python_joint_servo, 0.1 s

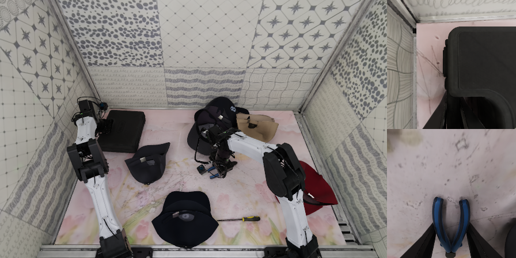R joints 34 127 98 -59 -4 -84, 350 -60 13, -3 7 -100, 89 46 0, 52. L joints 23 153 138 -45 15 23, 592 508 21, 53 -5 -84, -8 -100 1, 17. Camera -109 69 884, 63 -1 -78, 0 -100 1
right.servo_j([0.589, 2.225, 1.707, -1.034, -0.067, -1.467])
right.gripper.move(0.052)
left.servo_j([0.401, 2.672, 2.402, -0.785, 0.256, 0.407])
left.gripper.move(0.017)

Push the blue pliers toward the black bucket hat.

right.servo_j([0.599, 2.215, 1.697, -1.023, -0.073, -1.451])
right.gripper.move(0.038)
left.servo_j([0.402, 2.657, 2.399, -0.771, 0.260, 0.407])
left.gripper.move(0.002)
